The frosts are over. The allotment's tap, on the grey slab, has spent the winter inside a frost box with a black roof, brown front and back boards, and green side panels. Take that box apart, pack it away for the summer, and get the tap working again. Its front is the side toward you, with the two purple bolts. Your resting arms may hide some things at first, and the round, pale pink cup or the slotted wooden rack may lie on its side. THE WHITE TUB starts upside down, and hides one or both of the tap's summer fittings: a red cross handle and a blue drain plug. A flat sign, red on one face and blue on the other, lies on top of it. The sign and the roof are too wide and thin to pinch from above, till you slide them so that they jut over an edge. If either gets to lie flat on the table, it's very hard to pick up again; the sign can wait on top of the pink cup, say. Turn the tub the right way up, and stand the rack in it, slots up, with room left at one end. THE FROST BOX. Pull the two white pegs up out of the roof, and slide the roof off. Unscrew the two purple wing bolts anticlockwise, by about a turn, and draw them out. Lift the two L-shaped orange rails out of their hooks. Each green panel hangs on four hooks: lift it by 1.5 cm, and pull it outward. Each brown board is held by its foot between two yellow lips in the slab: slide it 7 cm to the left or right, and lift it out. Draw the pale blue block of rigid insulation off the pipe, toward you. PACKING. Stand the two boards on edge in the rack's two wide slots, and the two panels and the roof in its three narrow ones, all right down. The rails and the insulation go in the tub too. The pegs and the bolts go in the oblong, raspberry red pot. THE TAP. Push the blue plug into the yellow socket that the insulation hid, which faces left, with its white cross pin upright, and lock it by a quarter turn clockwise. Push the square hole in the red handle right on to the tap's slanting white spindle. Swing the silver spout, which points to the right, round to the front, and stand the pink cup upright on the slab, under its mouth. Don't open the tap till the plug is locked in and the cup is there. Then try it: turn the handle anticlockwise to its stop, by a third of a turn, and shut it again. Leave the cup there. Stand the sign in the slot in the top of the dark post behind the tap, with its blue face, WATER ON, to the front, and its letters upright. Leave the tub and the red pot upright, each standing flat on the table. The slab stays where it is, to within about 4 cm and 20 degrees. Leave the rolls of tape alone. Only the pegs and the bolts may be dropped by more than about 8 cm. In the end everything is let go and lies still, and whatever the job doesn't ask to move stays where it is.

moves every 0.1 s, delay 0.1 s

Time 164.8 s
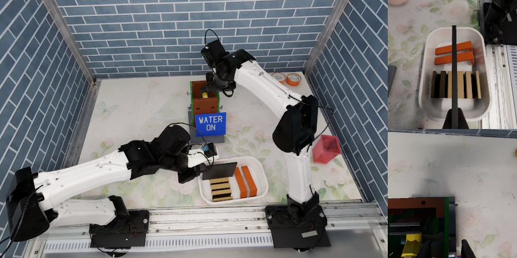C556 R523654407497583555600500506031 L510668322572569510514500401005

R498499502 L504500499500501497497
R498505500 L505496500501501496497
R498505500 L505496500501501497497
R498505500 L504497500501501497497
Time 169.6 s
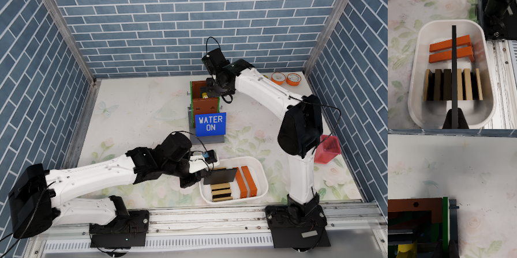C556 R523664408497582557600501505005 L511676321574567508511500401005

L500505500
L501502500
R499499500499500499496 L500502500
R500497500498500499496
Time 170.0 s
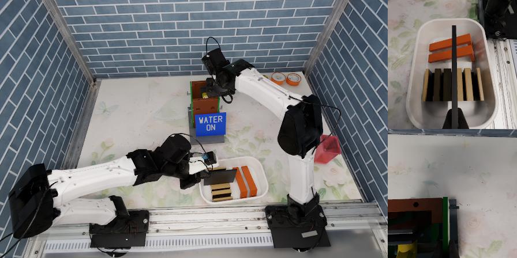C556 R523664408497582557600501505005 L511677321575566509511501401005

R500493500
R500490501
R499491501
R499494501500500500496
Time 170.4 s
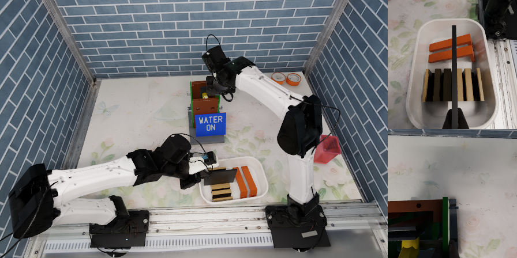C556 R523660408497583556600501505005 L511677321575566509512500401005

R499498501
hold
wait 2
R503500501 L501504501
R506500502 L503506502501500499497
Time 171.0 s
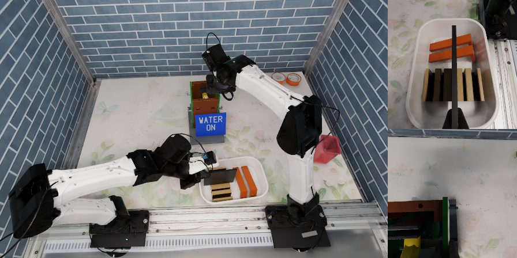C556 R523660408497583556600501505005 L511677322574566509512500401005

R505500501 L502512501
R503500500 L501514501501500499497
R502500500 L501511501500500499497
R502500500 L502508500
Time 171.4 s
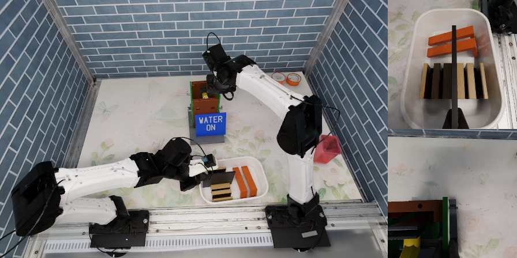C556 R523660408496583556600501506005 L511683322573568509513500401005

R502500500 L502503500
R502500500 L502500500
R502500500 L502498500
R501498500 L502498499
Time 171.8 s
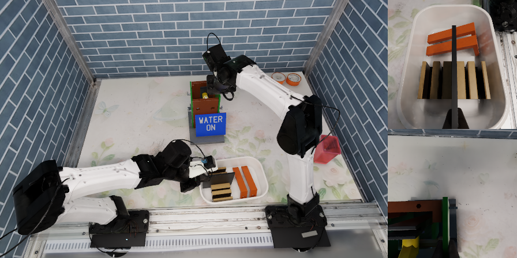C556 R523661408496583556600500506005 L511684322574567510513500401005

R501497500 L502498499
R501497499 L502498499
R501497499 L502498499
R501497499 L501498499
R501497499 L501498500
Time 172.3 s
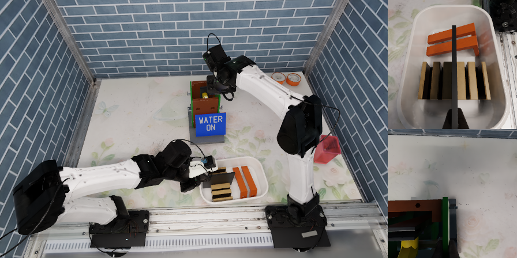C556 R523661408496583556600501506005 L511684322574567510513500401005

R501496499
R501496499
R501496499
R501497499
R501497499
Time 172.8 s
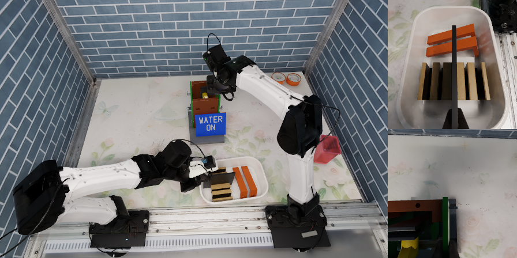C556 R523661408496583556600501506005 L511684322574567509513500401005

R501498500
hold
hold
hold
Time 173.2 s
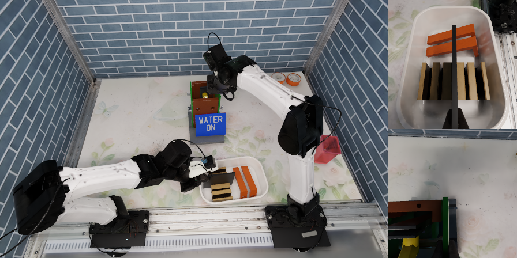C556 R523660408496583556600501506005 L511684322574567509513500401005

R504500501
R508500501
R513500501
R516500501
R513499501
R510499502
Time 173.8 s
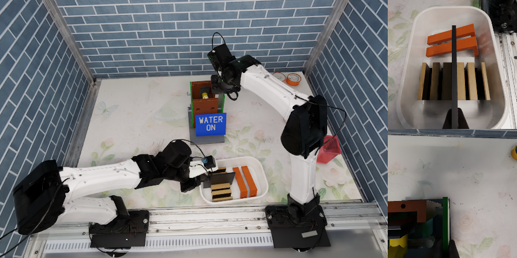C556 R529660408498583556600499504005 L511684322574567509513500401005

R503500502
R498500502
R495499502
R494499502
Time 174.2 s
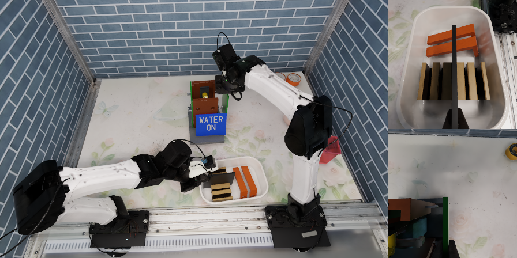C556 R531661408499583555600498505005 L511684322574567509513500401005

R495498502
R495498502
R496498502
R497499502
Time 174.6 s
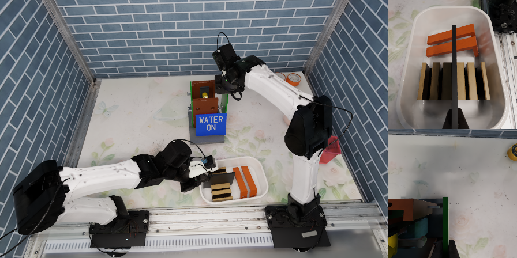C556 R530660408497583556600500505005 L511684322574567509513500401005

R498499501
hold
hold
hold
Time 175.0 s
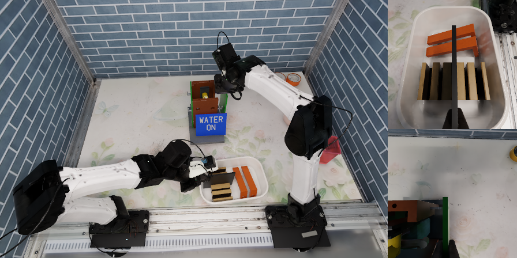C556 R530660408496583556600501506005 L511684322574567509513500401005

R509498501501499500496 L494503495498501504514
R517495503501497500496 L487507490496502507511
R540496495499497499496 L479492492496501507507
R558497488497498499496 L473476497498499506500
R555491466495496498496 L471464508499492506500
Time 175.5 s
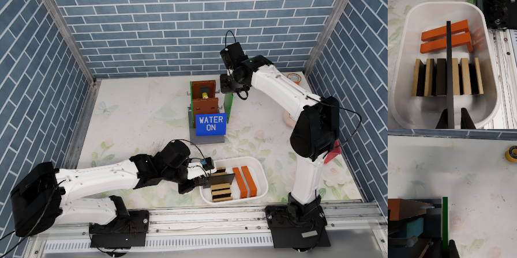C556 R541660407496584555600500506005 L508681319573568505511496401015

R541482450495493497496 L471461517499486507500
R514469434495488498496 L474472534495474512500
R494463424494483498496 L476481549491463516500
R481464420494478498496 L479485567489454518505
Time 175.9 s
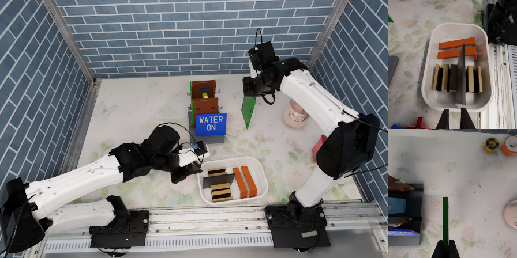C556 R553650393494583555599500511005 L504666325573567514523496403015

R476470417492475497496 L480485579488448518505
R472477416492469497496 L478485586490447517505
R470479416493465497496 L476486587492447516500
R467482415494458497496 L473491585493448515500
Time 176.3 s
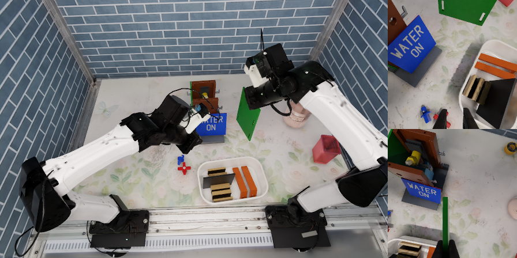C556 R544636365477584550591500542005 L504656354551577538568490428021

R465484415495454498496 L471494583494450515500
R463489415496450498496 L471495582496451514505
R462492414497447498496 L472494582497452514505
R460493414499445500496 L476495577500457511500
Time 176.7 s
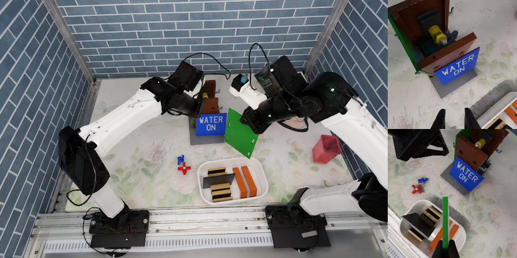C556 R532629338455583532559500581005 L503651382527582551593491465025

R459491415500445501496 L479498572501461509500
R462495425501449503496 L477507552501468509500
R465499434501453504496 L476514537500474509500
R475513462501466503496 L475519519498481510500
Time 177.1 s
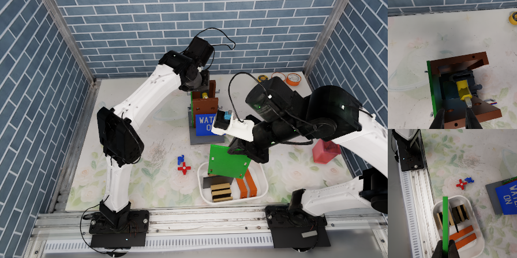C556 R522627316443582508513499599005 L503649402513580558599491491025

R481526484501475503496 L476517512498485510500
R491542505500486500496 L478513507499489510500
R496547518500493500496 L480510504500491509500
R496541519499496500496 L481508503500493509500
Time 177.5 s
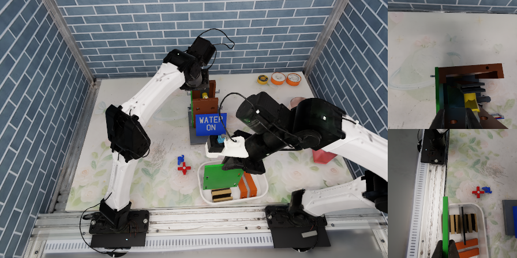C556 R520637311443582496491499600005 L501651405506581558600492500025

R494534515499496501496 L482508503500494509500
R492522508498496501496 L482508503500494509500
R493517504498497501496 L482508503500494509500
R494509501498497501496 L484508503499495508500
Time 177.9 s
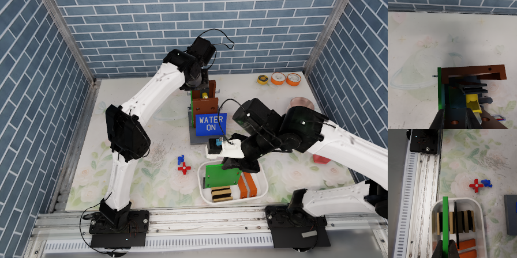C556 R520648317444583496491498600005 L500651405503581559600494503025

R495506499497497501496 L488507502499496507500
R496503498497498500496 L492505502500497505500
R496503497497498500496 L496500501
R497503496497498499496 L499496500
